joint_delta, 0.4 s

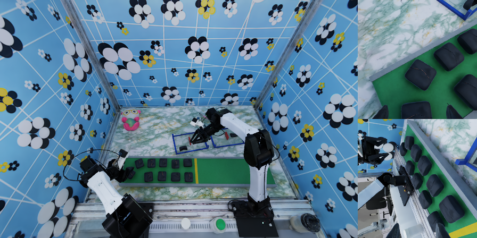R joints 23 119 99 -72 -62 -10, 313 -17 172, -34 81 -48, 30 -39 -87, 38. L joints 50 55 38 -63 45 76, 190 342 135, 60 -37 -71, -52 -85 0, 63. Camera -112 64 893, 63 0 -77, -1 -100 -1

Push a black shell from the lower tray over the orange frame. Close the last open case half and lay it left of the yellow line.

R500500500500500500499 L288534557644416216499
